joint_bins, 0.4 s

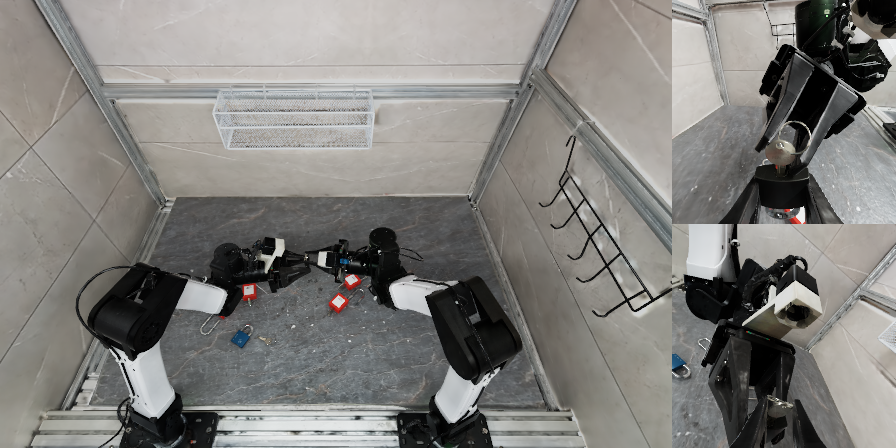R joints 24 99 47 48 -56 -37, 332 -1 222, 16 99 -5, 83 -11 54, 16. L joints -22 108 42 69 60 -1, 333 15 188, 15 -99 1, -99 -15 -1, 32. Camera -120 -65 880, 65 0 -76, 0 -100 0

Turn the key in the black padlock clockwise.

128 127 128 127 129 127 2 128 127 127 128 128 128 0
